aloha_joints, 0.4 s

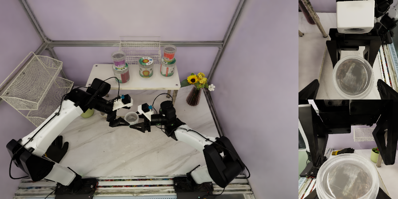R joints 30 81 43 29 -59 -7, 243 8 261, 0 100 -8, 100 0 -3, 58. L joints -31 88 92 -63 40 47, 251 31 298, 1 -75 -66, -100 -2 0, 91. Camera -133 -60 885, 64 -2 -77, -2 -100 1
[-0.534, 1.534, 1.612, -1.106, 0.695, 0.812, 0.99, 0.525, 1.411, 0.747, 0.498, -1.036, -0.114, 0.63]

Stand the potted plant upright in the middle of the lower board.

[-0.302, 1.397, 1.475, -1.192, 0.783, 0.950, 1.00, 0.443, 1.278, 0.771, 0.369, -0.989, -0.099, 0.61]
